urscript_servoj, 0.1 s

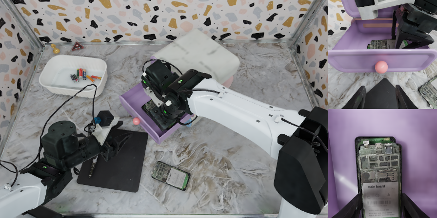R joints 46 113 91 -51 4 3, 318 5 109, 26 17 -95, 67 -74 5, 57. L joints -20 64 13 27 26 11, 264 130 118, 63 -69 -37, -74 -68 0, 45. Camera 7 -5 697, 50 3 -87, 3 -100 -2
servoj([0.7952, 1.9670, 1.5933, -0.8913, 0.0669, 0.0554]) # right
rq_move(93) # right
servoj([-0.3517, 1.1236, 0.2183, 0.4752, 0.4489, 0.1888]) # left
rq_move(127) # left

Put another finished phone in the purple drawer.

servoj([0.7912, 1.9725, 1.5852, -0.8424, 0.0257, 0.0479]) # right
rq_move(210) # right
rq_move(129) # left
